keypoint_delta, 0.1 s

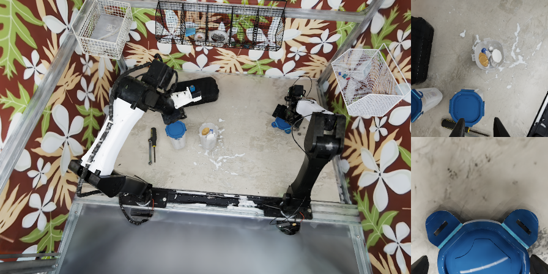R 418 921 588, 11 95 28, 86 5 -51, 93. L -71 627 424, 45 85 27, 36 11 -93, 26. Camera 944, 1 88 47, 100 -2 0

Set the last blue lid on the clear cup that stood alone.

R492507501505509490513495485 L500500500498499504502500496
